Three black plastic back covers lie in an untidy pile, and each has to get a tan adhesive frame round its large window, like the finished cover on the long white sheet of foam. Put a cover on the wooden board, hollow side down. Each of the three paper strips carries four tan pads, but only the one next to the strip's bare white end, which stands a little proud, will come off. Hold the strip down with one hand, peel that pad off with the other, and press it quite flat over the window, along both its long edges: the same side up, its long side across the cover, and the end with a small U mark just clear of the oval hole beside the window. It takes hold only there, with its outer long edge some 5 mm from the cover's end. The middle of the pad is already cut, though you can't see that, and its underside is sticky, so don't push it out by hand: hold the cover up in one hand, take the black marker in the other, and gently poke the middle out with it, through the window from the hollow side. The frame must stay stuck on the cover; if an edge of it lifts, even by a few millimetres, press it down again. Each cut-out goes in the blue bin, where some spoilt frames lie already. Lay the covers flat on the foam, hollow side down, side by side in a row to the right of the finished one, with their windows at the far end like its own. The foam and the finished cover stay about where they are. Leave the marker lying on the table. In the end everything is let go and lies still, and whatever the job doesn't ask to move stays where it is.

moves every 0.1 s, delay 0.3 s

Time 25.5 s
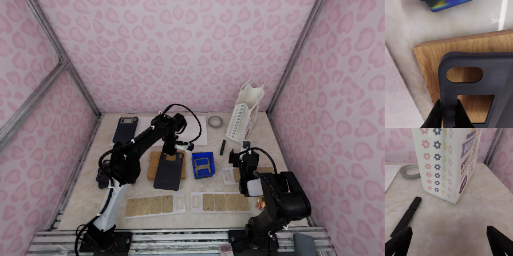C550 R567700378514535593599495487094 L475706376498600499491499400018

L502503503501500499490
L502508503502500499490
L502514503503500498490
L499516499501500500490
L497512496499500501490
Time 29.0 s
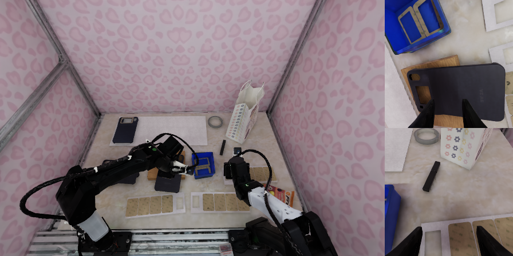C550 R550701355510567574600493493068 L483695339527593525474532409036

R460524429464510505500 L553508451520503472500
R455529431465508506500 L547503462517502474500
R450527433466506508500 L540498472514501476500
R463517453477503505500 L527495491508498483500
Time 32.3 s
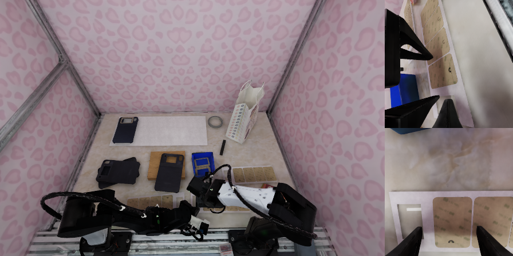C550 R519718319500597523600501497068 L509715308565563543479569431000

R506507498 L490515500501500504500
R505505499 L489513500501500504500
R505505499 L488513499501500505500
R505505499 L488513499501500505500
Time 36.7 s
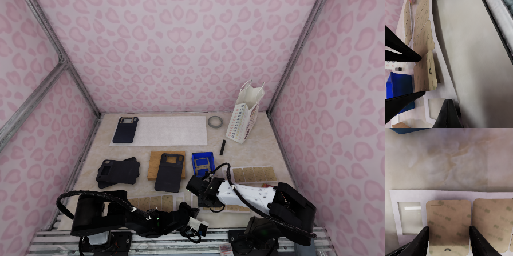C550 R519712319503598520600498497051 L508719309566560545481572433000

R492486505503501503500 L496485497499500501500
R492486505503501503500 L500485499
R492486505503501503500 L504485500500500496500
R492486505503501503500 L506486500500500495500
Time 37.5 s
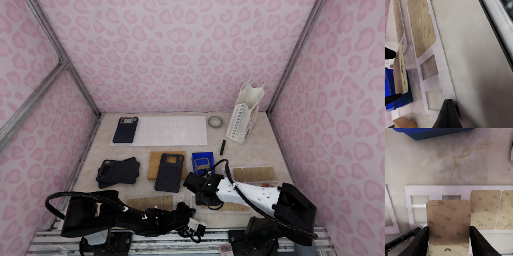C550 R517708319501598520600499497051 L504719308560566544474569432000

R500497502 L509487500500500494500
R501498502 L510487501500500494500
R501500502 L511487501500500493500
L511487501500500493500
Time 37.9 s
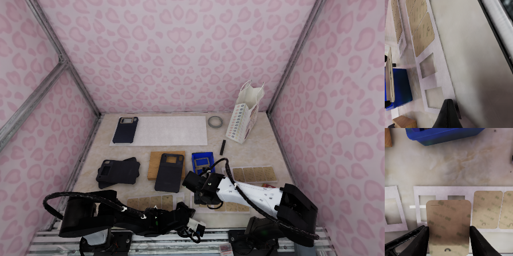C550 R516706319500598521600501497051 L503719308559567544474568432000

L511487501500500493500
L511487501500500494500
L510488501500500494500
L510488501500500494500
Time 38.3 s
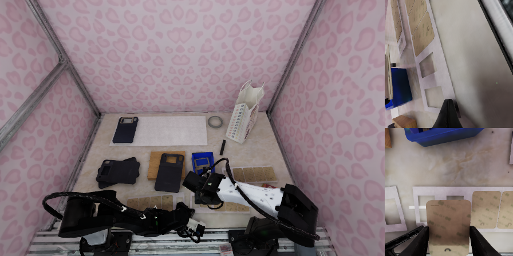C550 R516706320500598522600501497051 L503719308559567544474568432000

L509490501501500495500
L508492501501500496500
L506494501501500497500
L505495501
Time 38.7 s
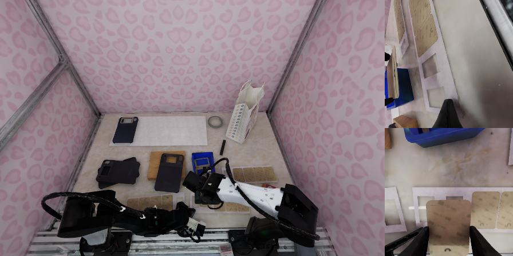C550 R516706320500598522600500497051 L504718308561566544476569431000

L504497501
L502498500
hold
hold
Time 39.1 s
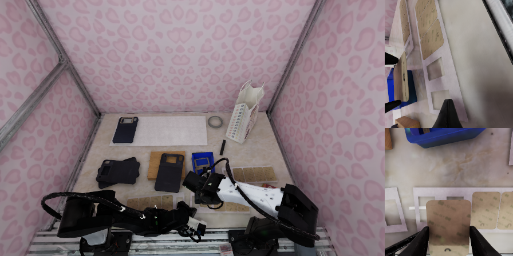C550 R516706320500597522600501497051 L506716308563564545478570432000

hold
R497500502498495499500 L497499497499501502500
R494499505497490498500 L496497495498502503500
R480494521494469495500 L481487499502496505500
R467489535492450493500 L467481504507489507500
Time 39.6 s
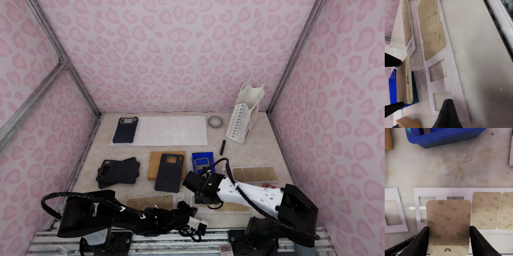C550 R516706320500597522600501497051 L506716308563564545478570432000

R453489549491436494500 L440477521518474510500
R448491551491429496500 L416481538526460515500
R447498552491429498500 L400491550530451519500
R447503552491430500500 L395493554531447520500
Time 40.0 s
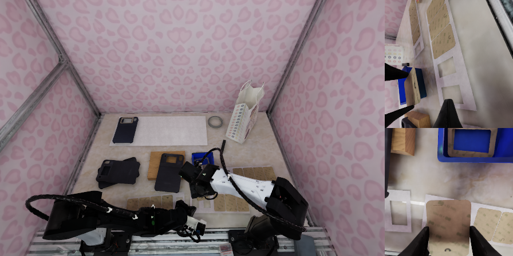C550 R507702331498598519595496530051 L503705308562559552484574435000

R449508548491425502500 L415498542524458516500
R450510542490419503500 L434500531518468512500
R450501547498438506500 L459506517510482510500
R449491553506460510500 L476512507504492510500
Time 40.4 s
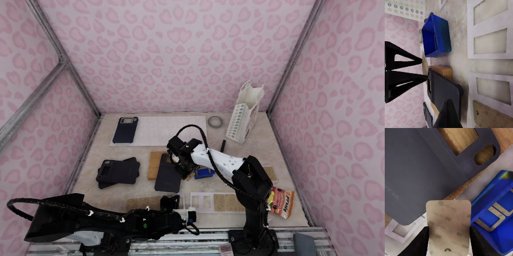C550 R489701353490599512559496581051 L481701321526547584501587451000

R468491531504479509500 L483512502502496510500
R485495511500488505500 L485511502501497509500
R499504494495493501500 L485511502502497509500
R500508493494495501500 L485510502502497509500
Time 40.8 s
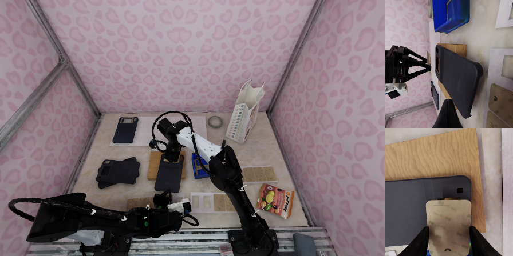C550 R473700371480597511518493598051 L476700325516542589505590456000

R499509494494497501500 L485510502502497509500
R498508495495497502500 L486509502502497509500
R499508496495498501500 L487508502502498508500
R499505498497499501500 L489505501501498506500
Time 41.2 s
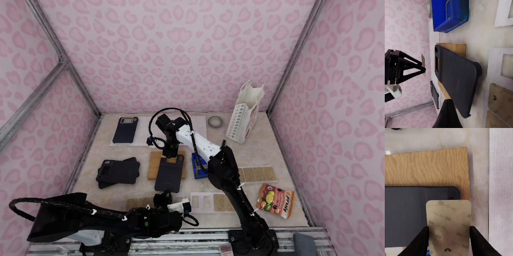C550 R471698372477597511511491599051 L475701325515543589504590456000

R500502499 L492503501501499503500
L495502501
L497501501
hold
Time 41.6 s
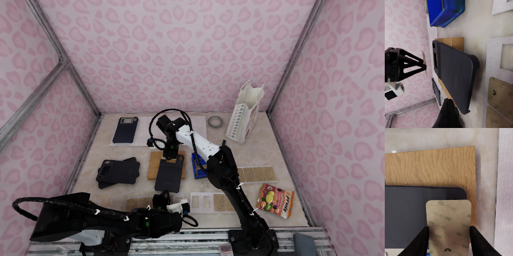C550 R471700371477597507509495599051 L473702325511542590499591458000

L502499500
L502499500
L502499500
L502499500
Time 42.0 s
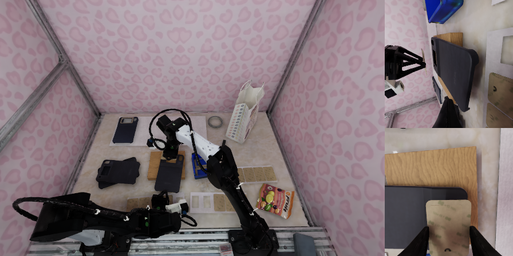C550 R471700371476597506509496599051 L472703325510542590499591458000

hold
hold
hold
hold
R500499502 L500500500500500500540
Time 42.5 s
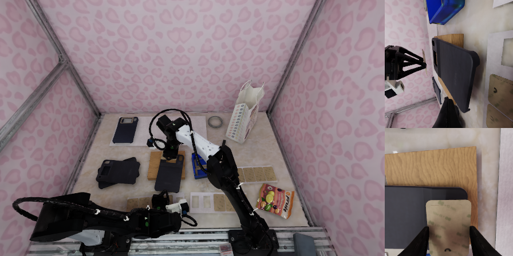C550 R471700371476597506509496599051 L472703325510542590499591458000

R499500503502501501500 L500500500500500500540
R500505504 L500500500500500500528
R501511504503502500500
R503512502
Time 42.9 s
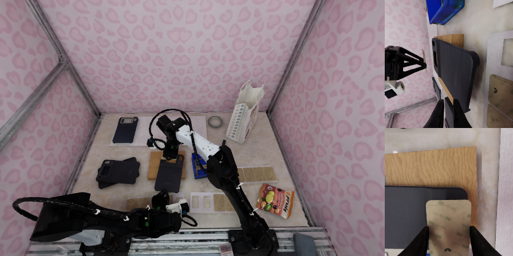C550 R471700371476597507509496599051 L472703325510542590499591458039

R503509502
R501503504504502502500
R499501505504502503500
R501502502503502502500
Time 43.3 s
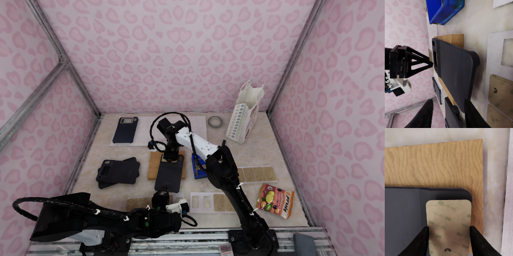C550 R472707371478597506509496600051 L472703325510542590499591458042

R503503500501502500500
R503502500
R503502500
R503502500
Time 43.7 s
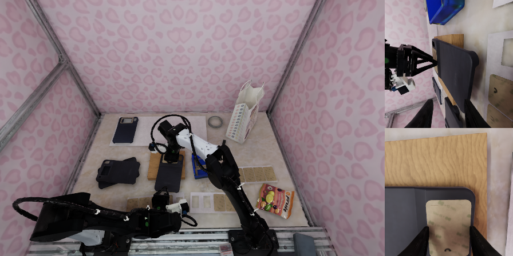C550 R472709371477597507510495599051 L472703325510542590499591458042

R503502500
R503501500
R503502500
R503502500
R502502500
R502502500
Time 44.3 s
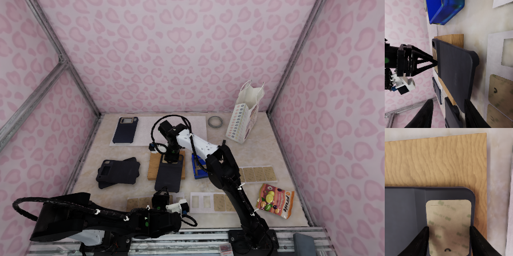C550 R472709371476597507510495599051 L472703325510542590499591458042

R502501500
R502502500
R502502500
R502501500
R502500500500500499514
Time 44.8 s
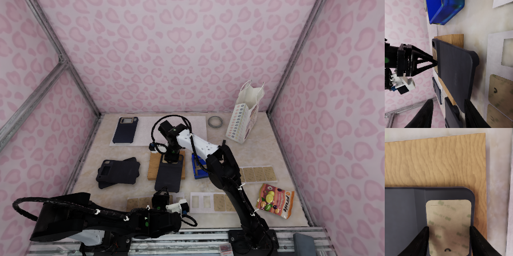C550 R472709371476597508511495599051 L472703325510542590499591458042

R501498500500500499508
R501495499
R499493497
R499492498499498500500
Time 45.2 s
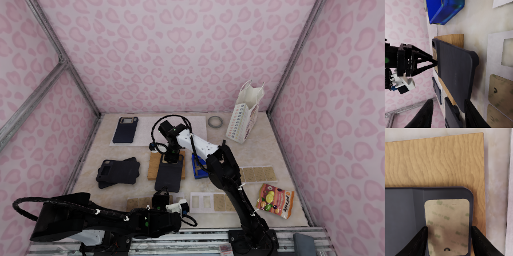C550 R472709372476597509512493599061 L472703325510542590499591458042

R498490499
R495490501500498502500
R493490502501498503500
R493491502501498503500
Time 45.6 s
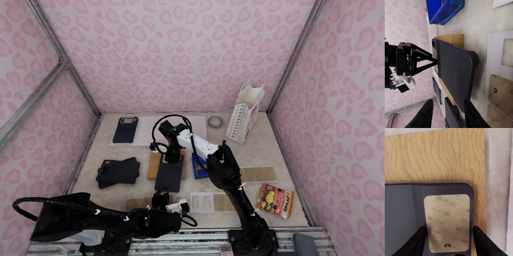C550 R474709371479597508513495599059 L472703325510542590499591458042

R493492502501498503500
R493492502501498503500
R493492502501498503500
R493493501501498503500
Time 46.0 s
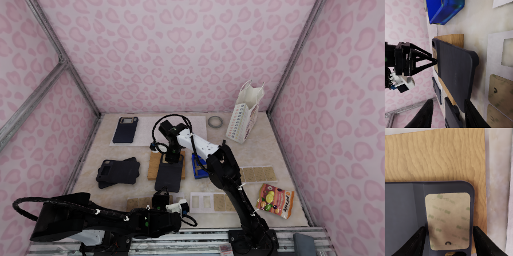C550 R474708371479598508513495599059 L472703325510542590499591458042

R495496500500498502500
R497499498
R497499498
R498501498
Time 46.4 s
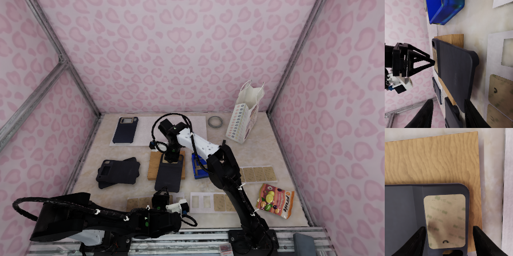C550 R473706372478597509513494599059 L472703325510542590499591458042

R499501498
R499502499
R500502499
R500502500
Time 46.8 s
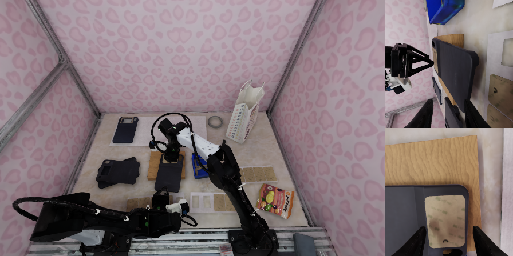C550 R472706372477597509512494599059 L472703325510542590499591458042

R500502500
R500502500
R500503500
R500503500
R501505498498500499483
R501507496497499499483
R500508496497499499490
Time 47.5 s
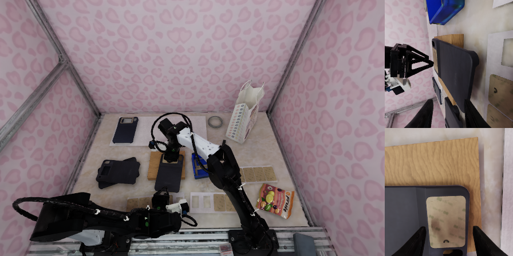C550 R472705372476597508512494599059 L472703325510542590499591458042

R498507498498498499500
R498506499
R499507500
R500507499
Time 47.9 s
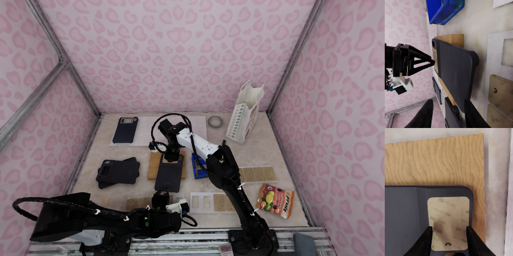C550 R472708371477597506511497599042 L472703325510542590499591458042

R500507499
R500503500500500501500
R499499501501500502500
R498488501503500504500
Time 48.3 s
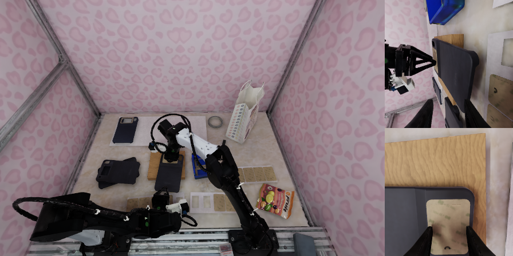C550 R472708371477597506510496599042 L472703325510542590499591458042

R497476500506499506500
R507465505508507507500
R516452510511515510500
R538449520511535512500
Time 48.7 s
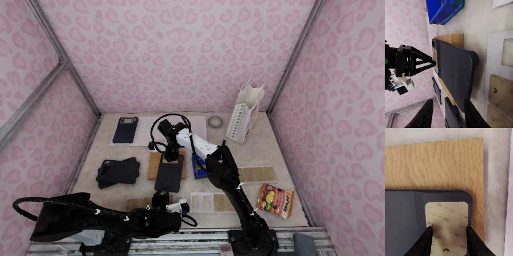C550 R471708372476597507510496599042 L472703325510542590499591458042

R558453531512553513500
R576465537512565514500
R584476539513570514500
R588484536513570513500
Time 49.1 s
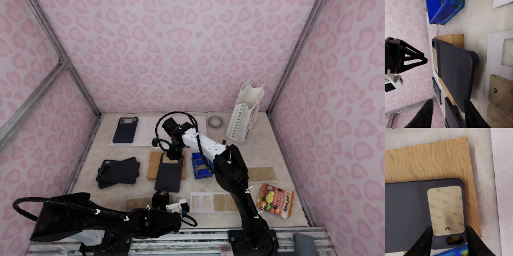C550 R478700372472595515526493596042 L472703325510542590499591458042

R590487534514570513500
R591491533515569513500
R592496531517568513500
R581503530518561512500
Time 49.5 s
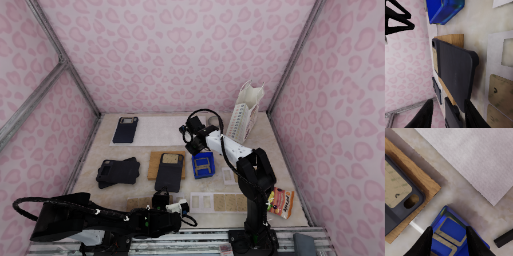C550 R509697380483591537584493554042 L472703325510542590499591458042

R571508529519554512500
R549510518513536506500
R531510508507520501500
R515503504504510499500
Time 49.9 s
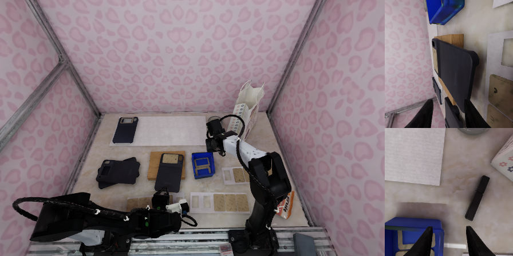C550 R536703386503588548600498496042 L472703325510542590499591458042

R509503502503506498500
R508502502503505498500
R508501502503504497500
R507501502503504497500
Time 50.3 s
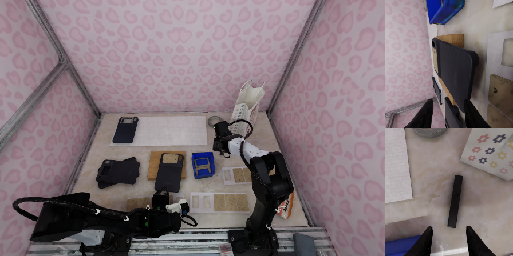C550 R542705388508586550598501482042 L472703325510542590499591458042

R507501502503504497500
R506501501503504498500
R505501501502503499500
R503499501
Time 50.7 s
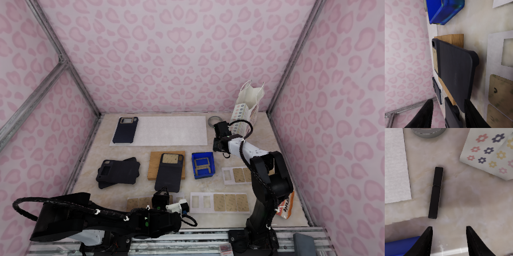C550 R542705388509586550598501481042 L472703325510542590499591458042

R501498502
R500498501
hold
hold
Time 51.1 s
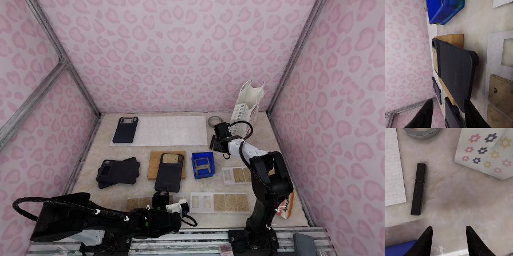C550 R543705388512585551598500478042 L472703325510542590499591458042

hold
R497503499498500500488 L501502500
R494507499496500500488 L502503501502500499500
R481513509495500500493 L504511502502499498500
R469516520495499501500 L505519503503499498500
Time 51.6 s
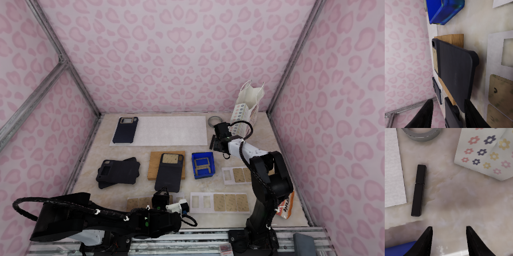C550 R543705388512585552598500478037 L472703325510542590499591458042

R462515529496498501500 L505520508503500499500
R465512530496499501500 L506516512504500499500
R476509523498500502500 L508508520504501499500
R485509517500500502500 L511505524503502499500
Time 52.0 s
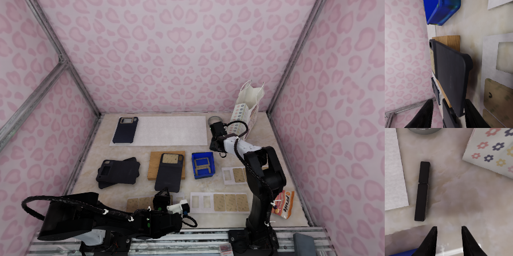C550 R536711393511587548598499479031 L472708326510541591499591459042

R491511509501499501500 L509503523502502499500
R491512510504499501500 L509504519501502499500
R493514506502499501500 L508499511501503499500
R495516500498499500500 L505496506502504500500
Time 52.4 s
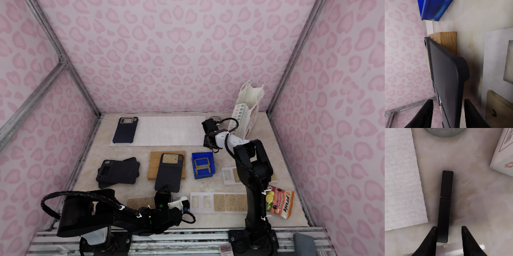C550 R532715399511588546598499479031 L472711333506537593499593463042

R497515496497499499500 L504486503505503499500
R498511496497499499500 L504479503508502498500
R497507497 L504468503512501497500
R497505497 L503458503515500496500
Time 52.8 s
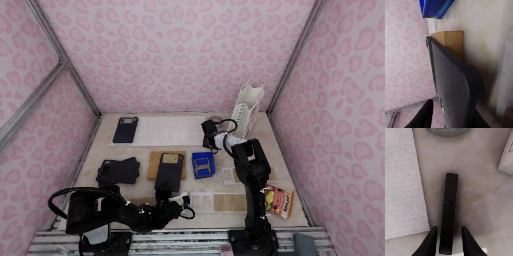C550 R531719400510587547598500479031 L471711336506535593496594465042

R497505497 L503465501512500496500
R497505497 L504474500508501496500
R497505497 L505484498505501496500
R498504498 L505490497503502497500
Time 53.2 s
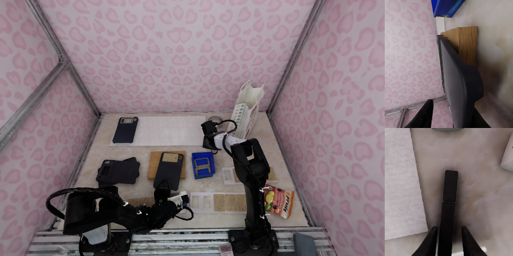C550 R531719400510588547598500479031 L471704337506526596496597475042

R499502499 L506492497502502497500
R500501499 L506494498501502497500
L506494498501502497500
L505495498501501497500
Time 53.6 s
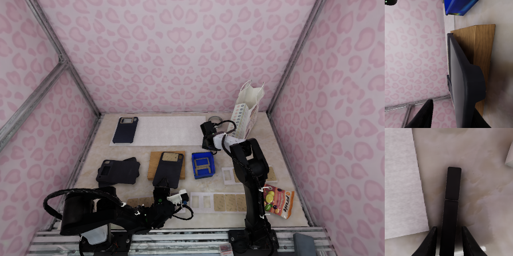C550 R530720400510588546598499480031 L471702337506522597496597478042

L504496499
L502497500
L501498500
hold
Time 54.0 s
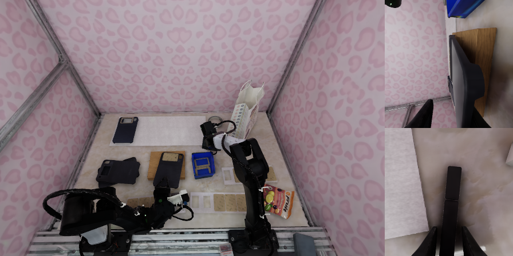C550 R530720400510588546598499480031 L472701337507522597498598479042

hold
hold
hold
R500499501500500501495 L501500500500500500495
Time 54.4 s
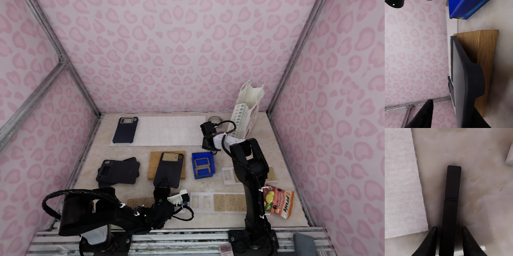C550 R530720399510588546598499480031 L472700337507521597498598479042

R500499501500500501495 L501500500500500500495
R500499501500500501490 L501500500500500500490
R500499501500500501490 L501500501500500500490
R500499501500500501490 L501500501500500500490
R500499501500500500491 L501500501500500500490
R500499501500500500492 L501500501500500500490
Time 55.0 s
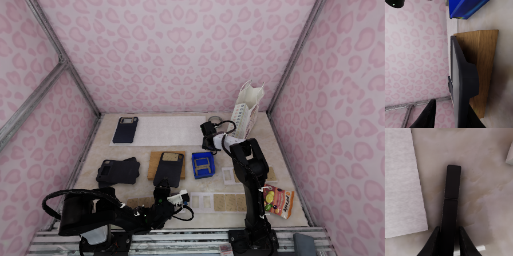C550 R530721399510588546598499480021 L472700337507521597498598479032

R500499501500500500495 L501500501500500500490
R500499501500500500495 L500501500500500500491
R499499501500500500505 L500501500500500500493
L500501500500500500495
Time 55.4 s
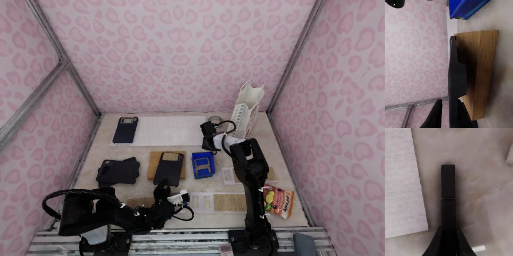C550 R530721399510588546598499480016 L472700337507521597499598479016

L500501500500500500495
L500501500500500500495
L500501500500500500495
L500501500500500500505
